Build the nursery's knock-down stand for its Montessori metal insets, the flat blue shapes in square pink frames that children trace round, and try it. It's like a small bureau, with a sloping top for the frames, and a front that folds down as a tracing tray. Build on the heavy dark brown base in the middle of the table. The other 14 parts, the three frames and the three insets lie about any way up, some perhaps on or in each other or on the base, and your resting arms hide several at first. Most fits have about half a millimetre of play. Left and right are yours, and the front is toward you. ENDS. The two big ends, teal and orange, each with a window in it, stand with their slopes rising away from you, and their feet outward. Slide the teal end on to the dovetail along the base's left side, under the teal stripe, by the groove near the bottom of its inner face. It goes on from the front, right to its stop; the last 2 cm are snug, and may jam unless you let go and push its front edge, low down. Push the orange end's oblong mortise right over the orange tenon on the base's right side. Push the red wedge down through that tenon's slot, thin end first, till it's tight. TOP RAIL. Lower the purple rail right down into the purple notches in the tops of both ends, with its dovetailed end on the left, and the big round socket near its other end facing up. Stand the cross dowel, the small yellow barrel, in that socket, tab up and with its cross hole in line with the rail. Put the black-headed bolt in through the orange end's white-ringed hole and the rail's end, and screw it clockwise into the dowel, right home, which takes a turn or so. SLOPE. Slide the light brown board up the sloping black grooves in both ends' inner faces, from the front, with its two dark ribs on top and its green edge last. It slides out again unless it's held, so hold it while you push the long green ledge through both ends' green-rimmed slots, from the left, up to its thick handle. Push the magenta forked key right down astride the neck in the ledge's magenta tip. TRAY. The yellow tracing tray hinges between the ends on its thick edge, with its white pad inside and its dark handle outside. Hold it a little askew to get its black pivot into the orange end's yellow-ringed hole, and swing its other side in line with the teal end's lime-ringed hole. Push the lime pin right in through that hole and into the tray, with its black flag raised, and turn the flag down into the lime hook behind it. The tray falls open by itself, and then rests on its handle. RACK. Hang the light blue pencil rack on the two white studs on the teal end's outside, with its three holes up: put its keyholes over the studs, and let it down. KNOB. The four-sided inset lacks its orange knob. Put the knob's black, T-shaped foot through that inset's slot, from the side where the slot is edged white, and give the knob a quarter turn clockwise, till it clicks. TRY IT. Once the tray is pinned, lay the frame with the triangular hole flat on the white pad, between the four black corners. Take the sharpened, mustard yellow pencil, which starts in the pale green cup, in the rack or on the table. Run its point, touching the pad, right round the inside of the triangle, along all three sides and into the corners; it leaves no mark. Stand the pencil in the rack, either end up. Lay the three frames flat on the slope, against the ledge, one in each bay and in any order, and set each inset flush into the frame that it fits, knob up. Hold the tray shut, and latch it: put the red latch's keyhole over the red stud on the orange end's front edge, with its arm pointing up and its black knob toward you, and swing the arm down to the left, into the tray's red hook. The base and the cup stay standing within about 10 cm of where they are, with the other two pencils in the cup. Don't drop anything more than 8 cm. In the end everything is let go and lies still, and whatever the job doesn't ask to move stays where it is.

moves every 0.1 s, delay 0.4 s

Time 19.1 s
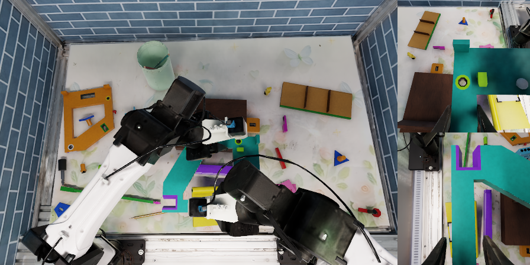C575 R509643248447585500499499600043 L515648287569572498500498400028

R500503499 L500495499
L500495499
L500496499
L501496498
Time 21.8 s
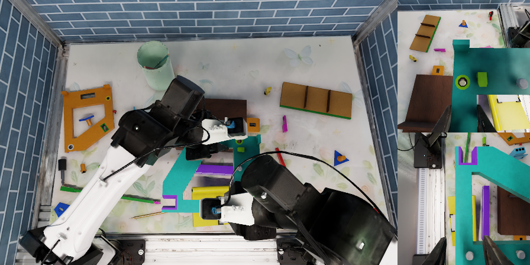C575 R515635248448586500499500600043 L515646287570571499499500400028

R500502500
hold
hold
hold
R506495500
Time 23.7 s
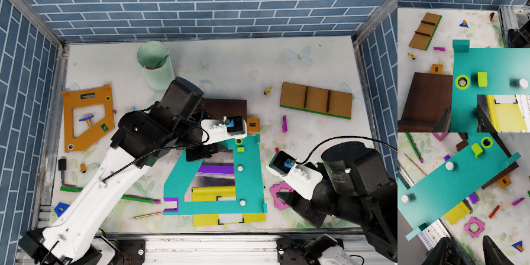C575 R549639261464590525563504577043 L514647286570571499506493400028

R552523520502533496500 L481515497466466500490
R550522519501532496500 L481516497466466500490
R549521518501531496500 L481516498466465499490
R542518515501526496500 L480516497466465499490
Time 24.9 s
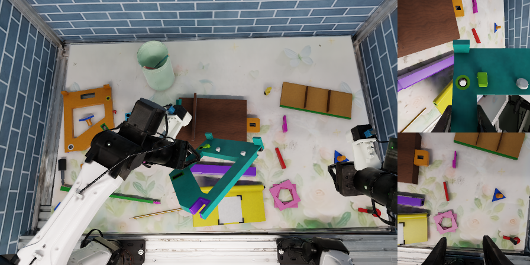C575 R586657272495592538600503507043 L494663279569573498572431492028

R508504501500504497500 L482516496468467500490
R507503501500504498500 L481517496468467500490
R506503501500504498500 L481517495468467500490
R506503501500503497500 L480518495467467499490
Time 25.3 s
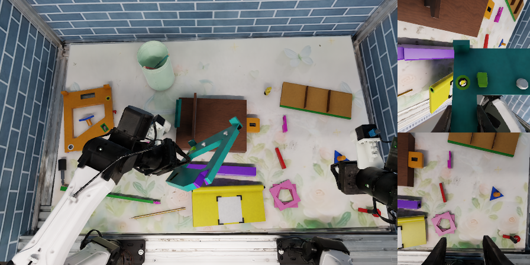C575 R587658273496593538600503504043 L488667277569572498569435532028

R505503501500503497500 L480518495467467499490
R504503501500503498500 L481519495467467499490
R503502501 L481519494468468500490
R502501500 L483520494470470500490
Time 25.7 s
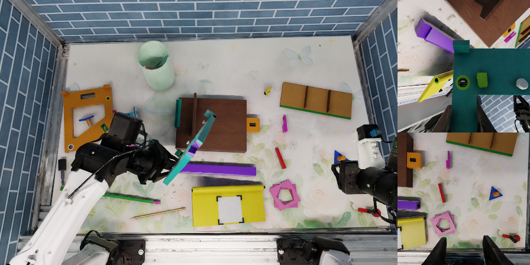C575 R588658273496592538600503503043 L482672275569572498552452571028

L484521495472472499490
L489525497480479499490
L494528498486486500490
L499526499493493500490
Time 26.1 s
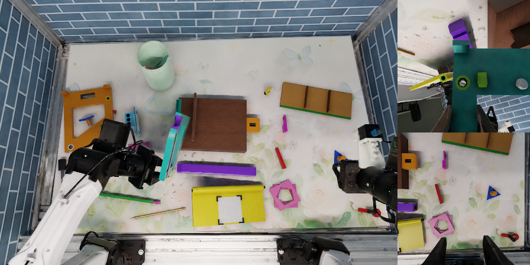C575 R589658273499593538600501500043 L475678273570572499524478595028

L501522500496497500490
L501519500497499500490
L501518498496499501490
L500517496494500501490
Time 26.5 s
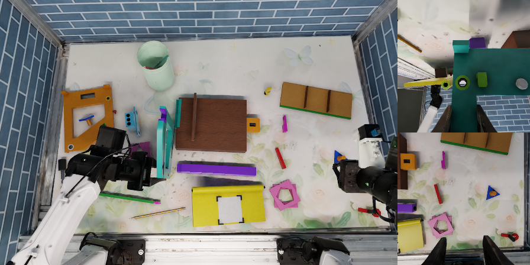C575 R589659273499593538600501500043 L473685271570571499506495600028

L500517494494500502490
L499514495494500502490
L499512495495500502490
L499511495495500502490
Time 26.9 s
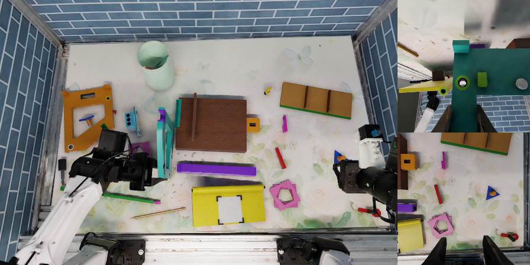C575 R589658273499593538600501500043 L473688272571571501504495600028

L499511495496501502490
L499511495496501502490
L499511495496501502490
L499509495496501502490
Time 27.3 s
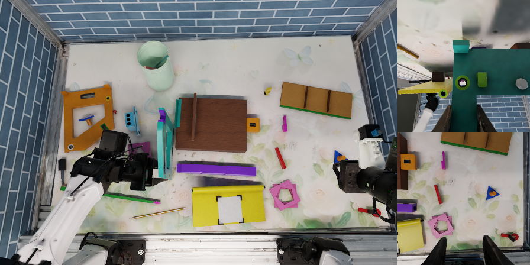C575 R589659273499593538600501500043 L473689272571571501503496600028

L499506497
L499503498
L499502499
L499501499
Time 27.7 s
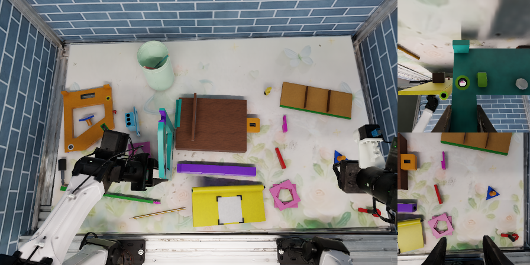C575 R589659273499593538600501500043 L473691271570571498504499600028

L499501499
L498501499
hold
hold
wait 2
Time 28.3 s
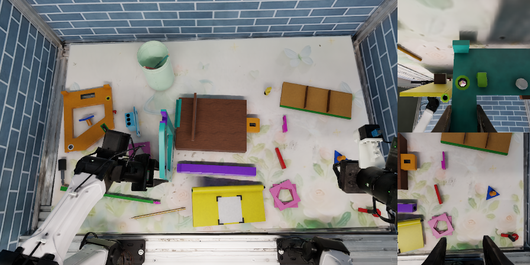C575 R589659273499593538600501500043 L473691271570571497504500600028

hold
hold
L503503505501500499490
L506506508
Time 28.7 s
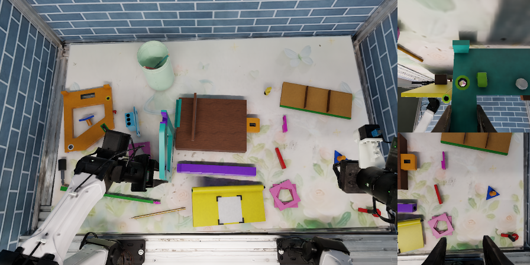C575 R589659273499593538600501500043 L473692270570572497505500600028

L507507510
L507505509
L506502507
L504501505
L503500504
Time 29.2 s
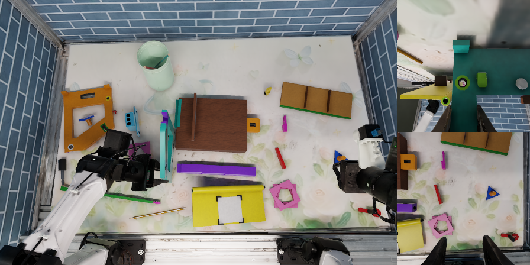C575 R589659273499593538600501500043 L474694272570572496505500600028

L502500503
L502500503
L502500503
L502500502
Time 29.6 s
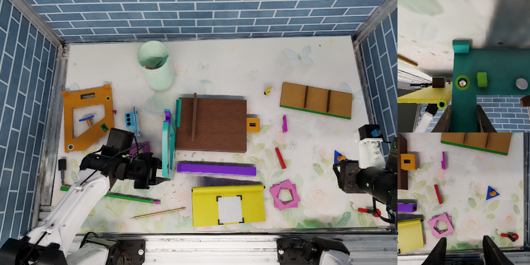C575 R589659273499593538600501500043 L475694272570572497505499600028

L502500501
hold
hold
hold
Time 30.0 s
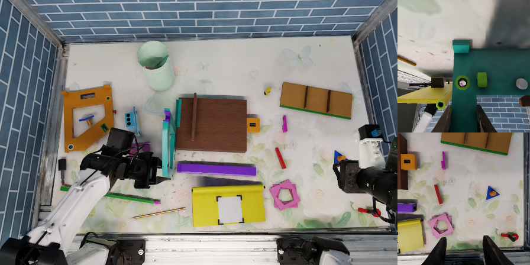C575 R589659273499593538600501500043 L475694273570571497505499600028

hold
hold
L500500502
L500500505
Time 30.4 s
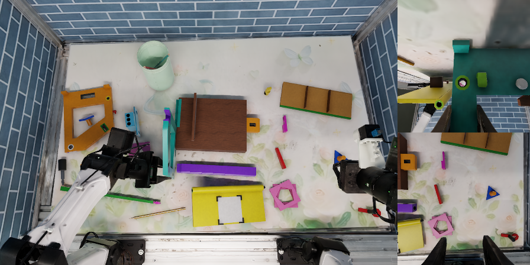C575 R589659273499593538600501500043 L475694273570571498504499600028

L500500507
L500500509
L499500511
L499500511
L500500500
L500500500
hold
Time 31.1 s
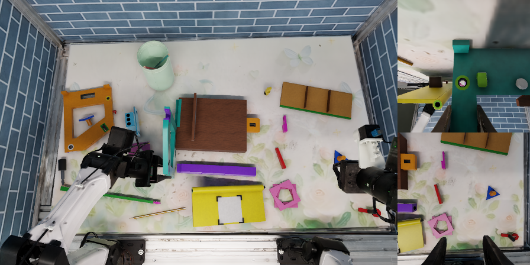C575 R589659273499593538600501500043 L475694275570571498504499600028

hold
L499500499
L499499498
L498499499
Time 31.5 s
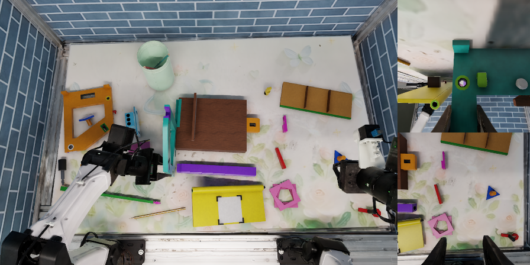C575 R589659273499593538600501500043 L475694276570571498504499600028

L498499499
L498499502
L498499504
L498499506
L499499508
L500499510
L500498512
L500498513
L500498513
L500498513501499500490
L500498513
L500498514
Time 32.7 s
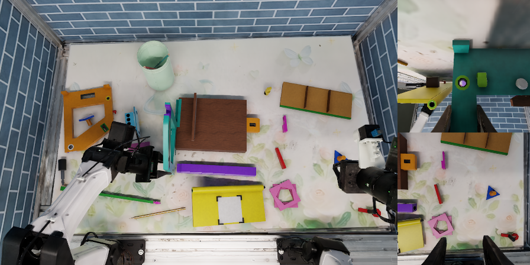C575 R589659273499593538600501500043 L475694278570571497505499600028

L500498515
L500498515
L500498515
L500498516
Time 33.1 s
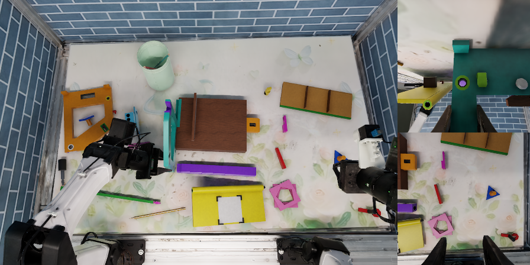C575 R589659273499593538600501500043 L475694280570572497505499600028

L500498516502499499490
L500498516
L500498516
L500498518503499500490
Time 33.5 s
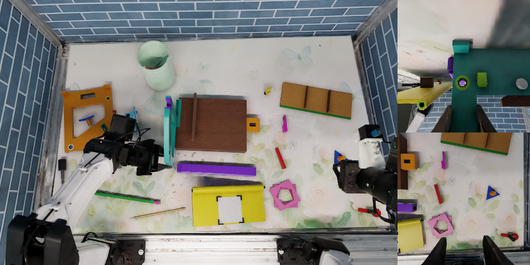C575 R589659273499593538600501500043 L476694283570572498504499600028

L500498516503499500490
L500498516503499500490
L500498518504498500490
L500498520504498500490
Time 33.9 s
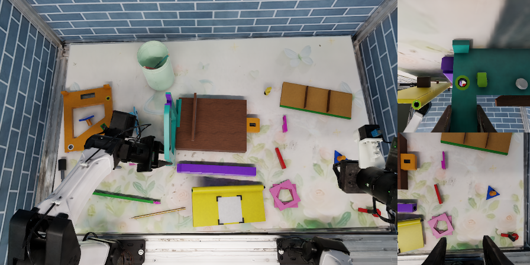C575 R589659273499593538600501500043 L476694285570571498504499600028

L499498520505498500490
L500498523505498500490
L500498524506497499490
L500498526506497499490
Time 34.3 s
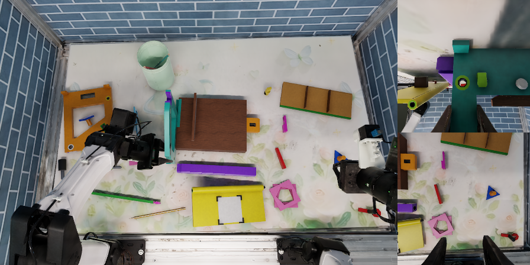C575 R589659273499593538600501500043 L476694287570572498503499600028

L500498528506497500490
L500498530506497500490
L500500500500500500490
L500500500
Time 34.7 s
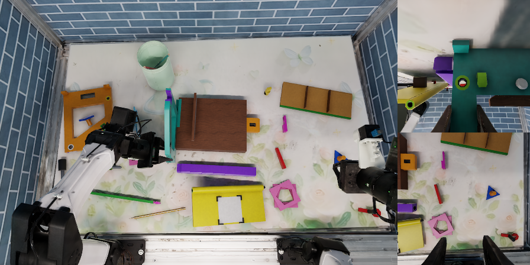C575 R589659273499593538600501500043 L476694288570572498503499600028

hold
L498500501
L498500501500499500514
L498500501500499500512
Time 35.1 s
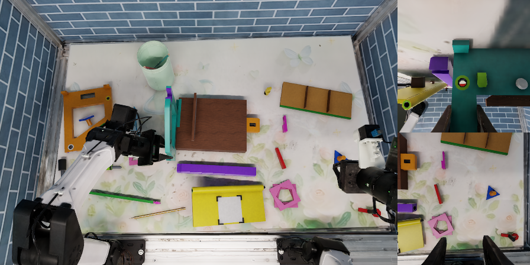C575 R589659273499593538600501500043 L476694289570572498504499600028

L499500501500499500510
L498501498
L498501496497499501500
L498501496497499501500
L498501496
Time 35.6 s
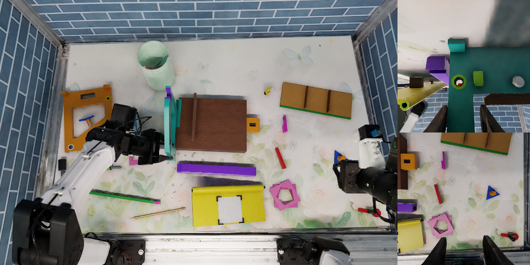C575 R589659273499593538600501500043 L476694291571571500504496600040

L498501496
L499501496
L499501497
L499501498
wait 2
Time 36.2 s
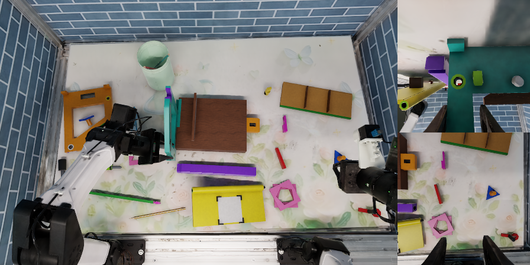C575 R589659273499593538600501500043 L476694290570571499504497600039

hold
hold
R493503507500498500460 L490491500501500502500
R486507514499496500460 L481483500503501503500
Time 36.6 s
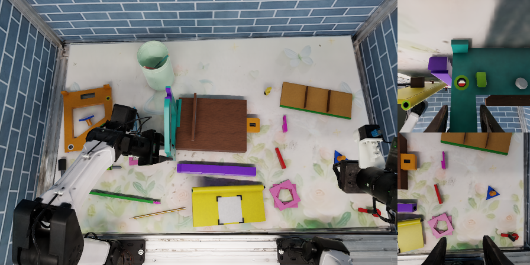C575 R589659273499593538600501500043 L476694289570571499503499600039

R472514523498492500478 L467487508506494509500
R464521530497491501500 L458494517510488515500
R453525534497489501500 L459506526517481521500
R448526536497489500500 L462517530521477525500
R444526537497487500500 L464516525527476526500
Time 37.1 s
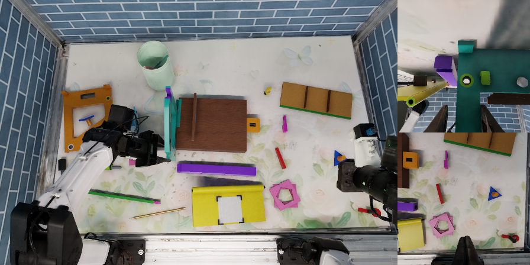C575 R585660275497593536600501506000 L472692289569573500501499600039

R443526538497487499500 L463507523533476526500
R443523539499487499500 L466496514536480525500
R441520540500487500500 L466489510537482523500
R442520538500487500500 L466487506537484522500
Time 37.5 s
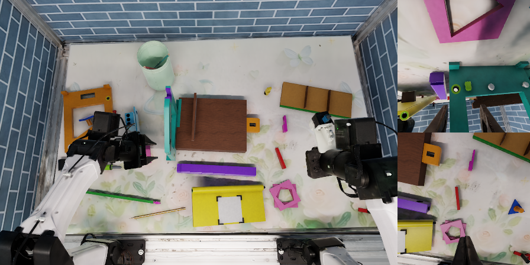C575 R565672284491597524596503526000 L459696290547585526484480597039

R442522535499487499500 L465487502537484521500
R443523532498487499500 L469488500536486523500
R443524530498486499500 L474489500537487524500
R448523528498487499500 L489491504530492525500
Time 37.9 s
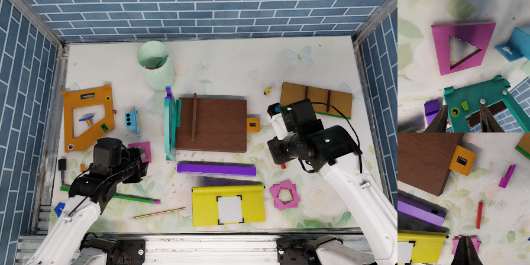C575 R547682293489598517591503542000 L451698285523580556480448583039

R452523525498487498500 L501492507524496525500
R460520520498489499500 L517487514519501525500
R468519514498490498500 L526490515514504524500
R478516508498493499500 L533493513512506524500
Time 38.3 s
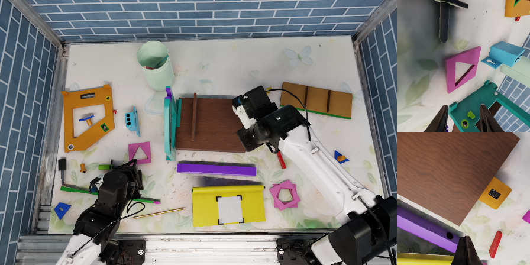C575 R529690302490599512584503554000 L448701278505566575491425566039

R484515505498494499500 L540489515513508521500
R490514503498496499500 L543487514515509518500
R493513503499497499500 L542490511515509517500
R495512502 L536492508513507514500
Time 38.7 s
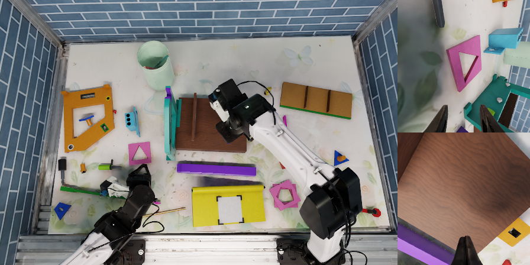C575 R519696307490599510579502561000 L458707277497564577521425563039

R496511501 L531494506512506512500
R496509501 L521492510511503507500
R497509499 L514493513509501505500
R498508499 L509494514507500502500
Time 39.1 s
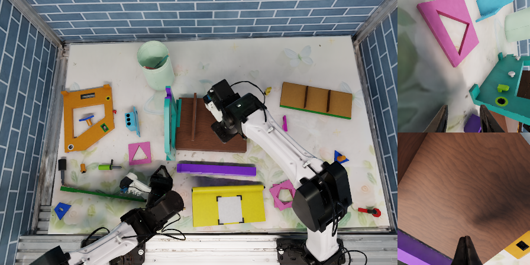C575 R518699308491599508578502562000 L469709276498559581541427555039

R498508498 L506495514505500502500
R498508498 L505495513505500501500
R498508498 L503496513504499501500
R499508498 L503496512503499501500
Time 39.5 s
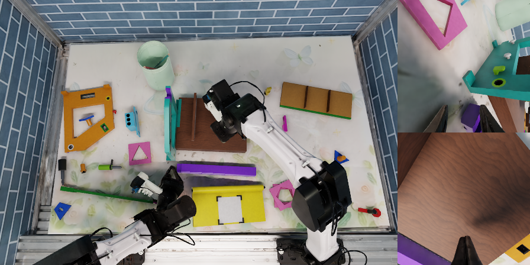C575 R518699308490599510578502562000 L474709277498554584547426549039

R500506498 L503496510503500501500
R500503499 L504496508
L504496507
L504497507
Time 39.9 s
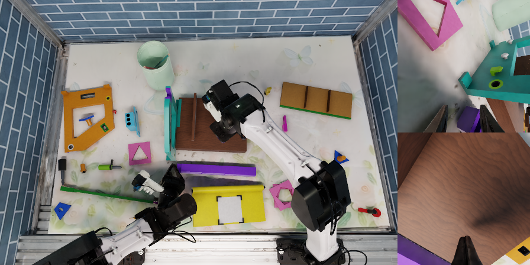C575 R517701308490599509578502563000 L474709279497553585547426548039

L504497507
L503496506
L502496504
L501497503
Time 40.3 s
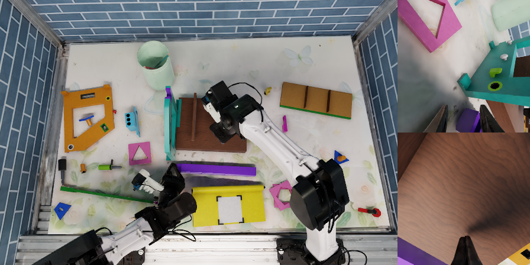C575 R517701308491599508577502563000 L475709279498553585548426547039

L500498502
L499499501
L498499500
L498499500
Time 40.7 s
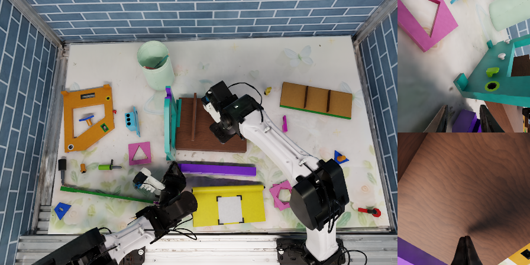C575 R517701308491599508577502563000 L476709280498552585548426546039

hold
hold
hold
hold
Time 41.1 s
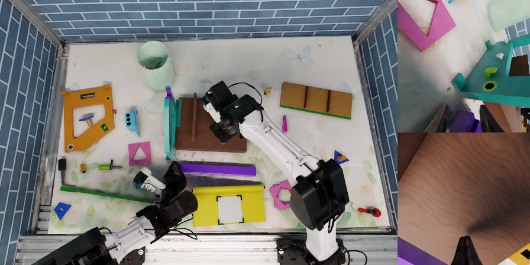C575 R517701308491599508577502563000 L476708281498551586548425546039

R500504501 L500500500500499500461
R500508502 L500500500500500500461
R501512500 L500500500500500500484
R503514498498500499500
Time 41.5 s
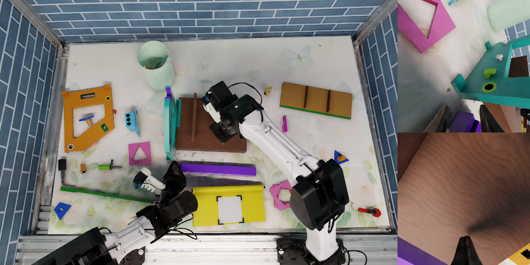C575 R517701308491599508577502563000 L475708281497551586548425546039

R504514497497500498500
R504512497497500498500
R505515495496500497500
R507519493495500496500
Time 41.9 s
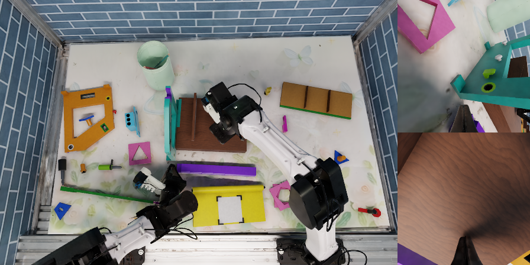C575 R518704307491599507577502563000 L475708281497551586548425546000

R508522491494500496500
R510526489493500495500
R511529487492500494500
R512533485491500493500
R513536483490500493500
R515539481488500492500
R516543479487500491500
R517547477486500491500
R517546477486500491500
R517546477486500491500
R517546478486500490500
R518546478486500490500
R517546478487500491500
R517546477487500491500
R517546477487500491500
R516545479487500491500
R516544479487500491500 L500501502
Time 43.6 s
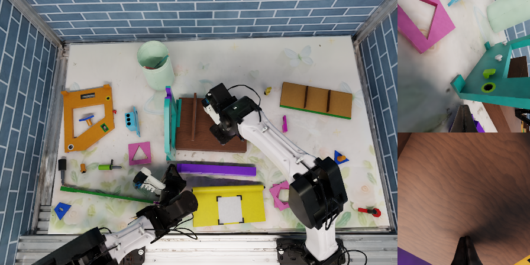C575 R518704307491599507577502563000 L475708281497551586548425546000

R516545478487500491500 L500500505
R517546477487500491500 L500500506
R517546477487500491500 L502499508
R517546478487500491500 L505498510
R516545479487500491500 L507498510
R516545479487500491500 L509496510501501497500
R517546478487500491500 L509494510502501497500
